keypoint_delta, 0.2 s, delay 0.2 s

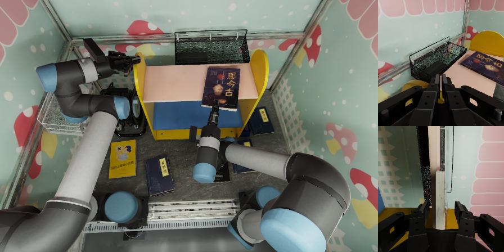R 116 661 450, 20 -1 98, 0 -100 -1, 40. L -191 519 560, 75 29 60, 62 1 -78, 4. Camera 1075, 1 88 48, 100 -1 0

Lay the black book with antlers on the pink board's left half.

R492500459500504501500495501 L499505501497502504503502496
